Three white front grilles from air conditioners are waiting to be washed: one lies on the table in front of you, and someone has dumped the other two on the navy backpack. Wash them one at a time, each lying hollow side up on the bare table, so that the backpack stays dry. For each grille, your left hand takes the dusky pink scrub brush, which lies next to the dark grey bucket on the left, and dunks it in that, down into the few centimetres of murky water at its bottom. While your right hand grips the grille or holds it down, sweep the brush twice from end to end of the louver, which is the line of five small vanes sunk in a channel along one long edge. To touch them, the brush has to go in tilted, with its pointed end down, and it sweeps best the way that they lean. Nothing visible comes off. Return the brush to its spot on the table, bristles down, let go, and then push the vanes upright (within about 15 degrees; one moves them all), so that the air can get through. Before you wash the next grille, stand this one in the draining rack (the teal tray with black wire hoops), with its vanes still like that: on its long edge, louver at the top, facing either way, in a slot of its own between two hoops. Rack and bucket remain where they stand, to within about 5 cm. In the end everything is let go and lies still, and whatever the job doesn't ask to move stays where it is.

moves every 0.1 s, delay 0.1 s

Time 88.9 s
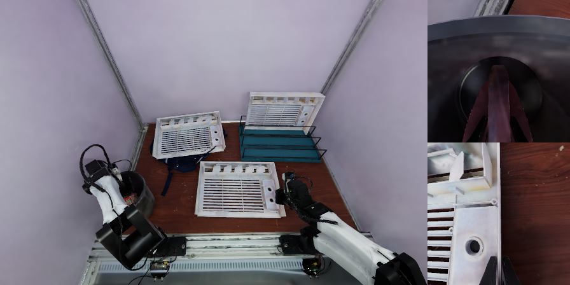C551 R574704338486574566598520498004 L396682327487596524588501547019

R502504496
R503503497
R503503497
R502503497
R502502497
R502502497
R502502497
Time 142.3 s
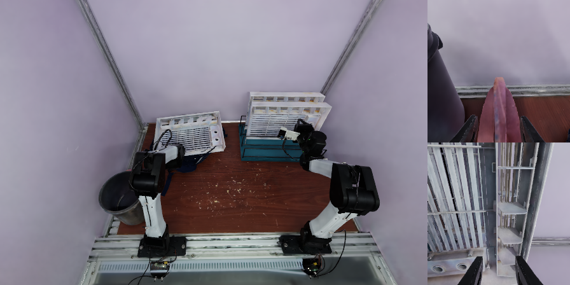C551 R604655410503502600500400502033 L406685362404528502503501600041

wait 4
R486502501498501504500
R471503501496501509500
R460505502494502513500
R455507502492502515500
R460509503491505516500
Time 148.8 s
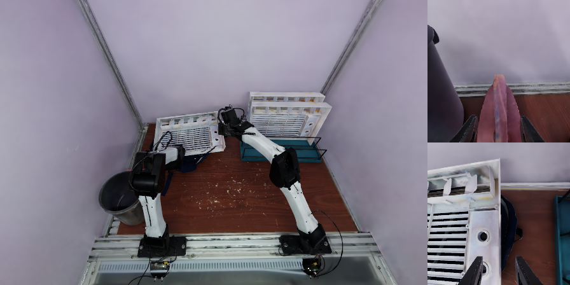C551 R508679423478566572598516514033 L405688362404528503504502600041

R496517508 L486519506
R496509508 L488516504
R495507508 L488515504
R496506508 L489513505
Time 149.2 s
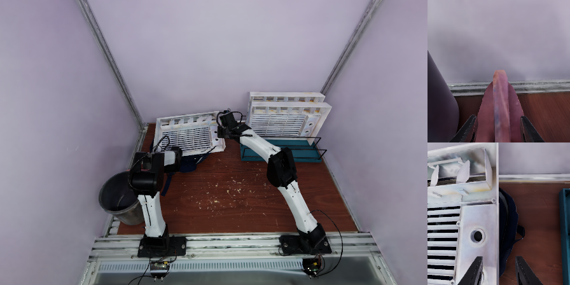C551 R508686424479568570598515514033 L402694362404529503504502600041

R495507508 L490512504
R496506507 L491510504
R496507507 L492508504
R497506507 L492507503
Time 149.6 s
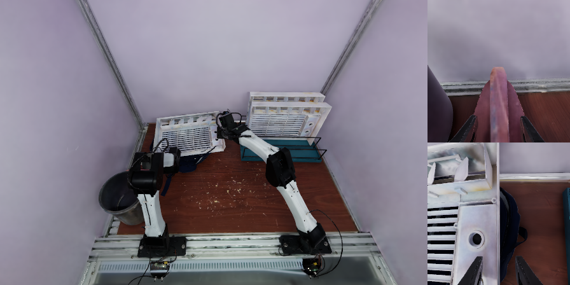C551 R507688425479568570598515514033 L400697363404529503504502600041

R496506507 L492507501
R496507507 L492508501
R496506506 L493506501
R497503505 L494504501
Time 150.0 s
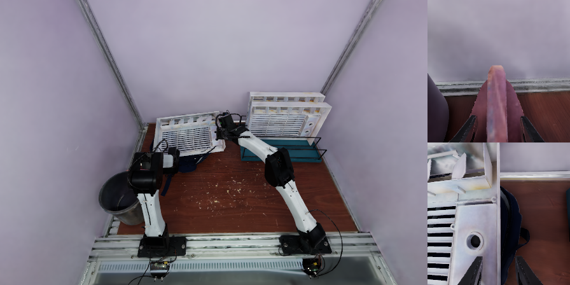C551 R507691426479568570598516514033 L399699363404529504504502600041

R497500504 L495503500
R497499504 L495502500
R498499504 L495502499
R498499504 L495502499
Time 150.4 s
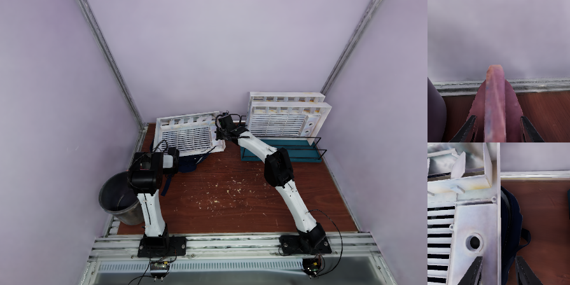C551 R506691427479568571598516514033 L399699364404529504505501600041

R498500503 L496501499
R499501502
hold
hold
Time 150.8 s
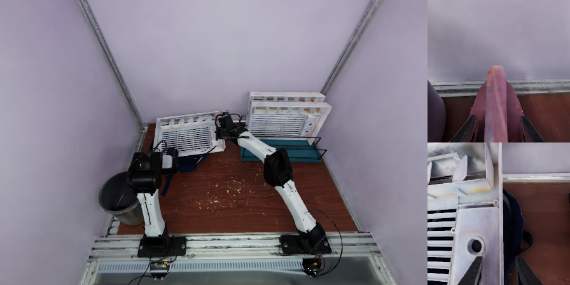C551 R506691427479567571598516514033 L398700364404529503504501600041

hold
hold
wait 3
R500501499499500499466 L500500500500499500460
R500501500499500499466 L500500500500499500460
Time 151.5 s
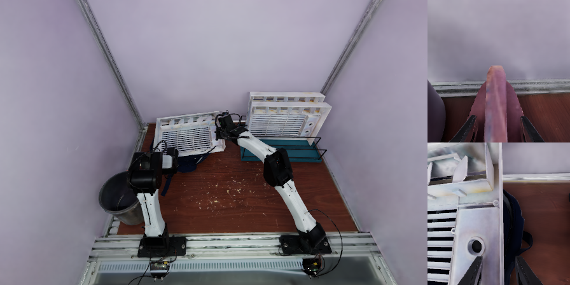C551 R506691427479567571598516514023 L398700363404529503504501600030

R500501499499500499487 L500499500501500500482
R501503498 L500499501500500500482
R501502498 L500500501500500500482
R501502499 L500499500
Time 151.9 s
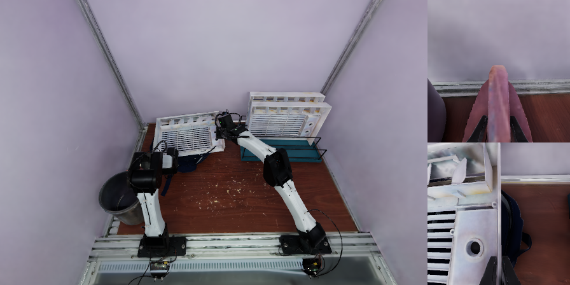C551 R506691428479567571598516514004 L398700363404528503503501600019

R501497497 L502484501
R501491496 L503470501500501499490
R501490496 L503469501
R502487496 L507458504503505498490
R503483495 L511450507504507497490
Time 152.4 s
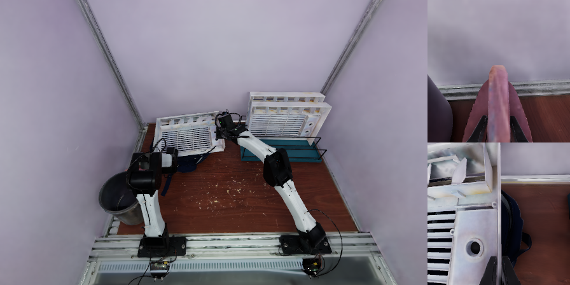C551 R506690428479567571598515514004 L398695363404529502504505600019

R503479495 L514445508503510496490
R503480495 L513458506502508496490
R503477495 L514460506500510496490
R503474495 L514459507499511495490
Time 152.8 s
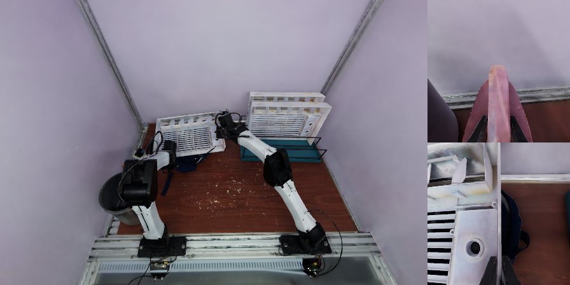C551 R506690427480568571598515513004 L400683363405531508509502600019

R503470495 L515451508499512494490
R502470495 L513456508502510495490
R501468495 L513454508502511495490
R501465496502499502497 L513455506500512494490
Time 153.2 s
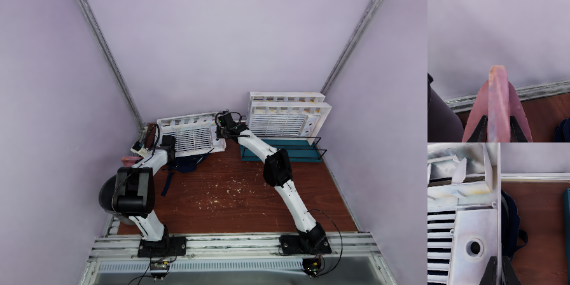C551 R507689426481569570598514513004 L402673365408535515518504598019

R501462496503499502497 L514449505499514493490
R500463497503499503497 L512454506502512494490
R499464498504499503497 L512454500501514494490
R499464499504499504497 L512455495499516493490
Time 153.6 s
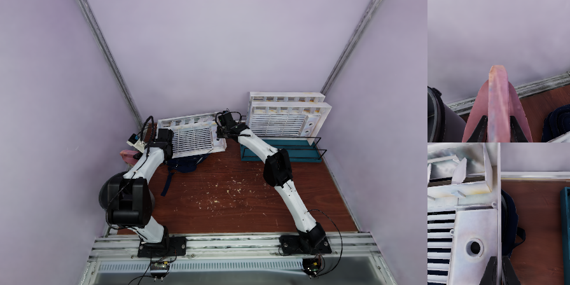C551 R508688426482571568598513513004 L404661365411540522527506596019

R498465499504499504497 L512452493498518492490
R498465499504499504497 L510449486499519492490
R498465499505499504497 L508453478499520491490
R498466500505499504497 L506466478498517493490
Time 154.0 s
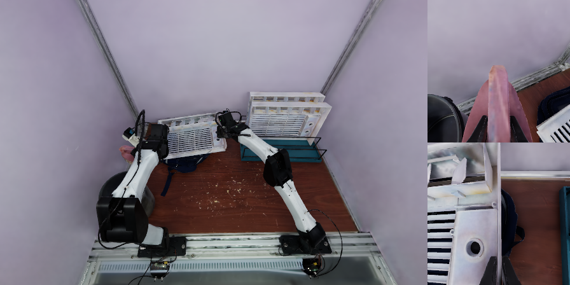C551 R508688425482571568598512513004 L406650361418548533541509591019

R498467501505500504497 L504471475498516493490
R497470503506500504497 L505474474497517493490
R495474506506500505497 L505475468498518493490
R495477508507501506497 L505472464499519493490
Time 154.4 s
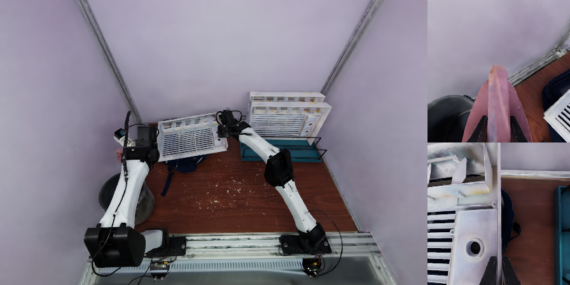C551 R509685423483573567599510514004 L405644351426556538553512584019

R494478508506501507497 L507474463500519493490
R493479508506501507497 L508478464499519494490
R494481508506501506497 L510482466498520494490
R493483508506501506497 L511483466498521494490
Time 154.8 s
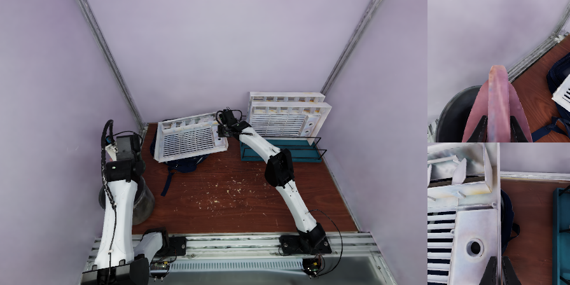C551 R509684423483572567598510514004 L404639337435563543563513576019

R494484507505501506497 L513485467498521494490
R495486506504501505497 L515487469499522495490
R496489504503501504497 L516488484501519497490
R497494502502501503497 L517489488502518498490
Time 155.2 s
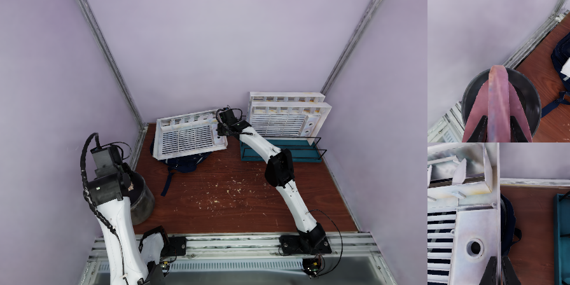C551 R508681425481569570598512514004 L404638322445571543571513569019

L517488491504518499490
R500504499 L514486488505515499490
R501508498 L513485493506514501490
R501510498 L515483497507515502490
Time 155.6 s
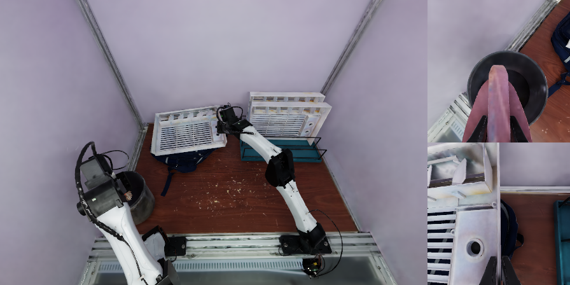C551 R508677426480566572598515514004 L405640315452577543577513563019

R501510498497500499497 L514484501508514503490
R501510498497500499497 L512483501508512503490
R501510498 L510484503508511504490
R501510497 L509483503508511504490
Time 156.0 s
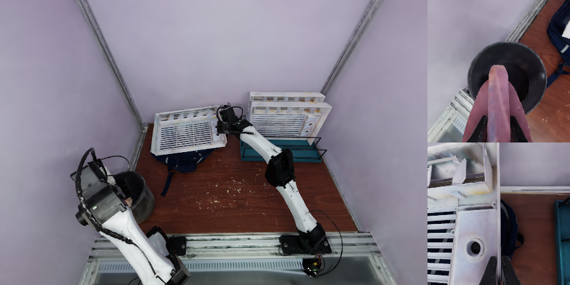C551 R508677426480566572598515514004 L408640311457579544581512558019

R501510497 L509483503509510504490
R501509498 L509483503509510505490
R501509498 L509482507509510505490
R501508498 L508481510509510506490
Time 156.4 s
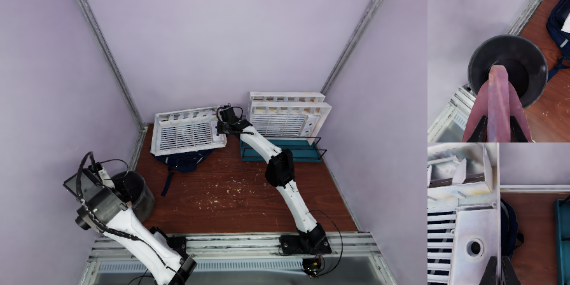C551 R508678426480567572598515513004 L409641308459580545582511556019

R500507499 L506481512509509506490
R500506500 L504481512510507506490
R500504500 L503481511510506506490
R500503501 L503481511510505506490
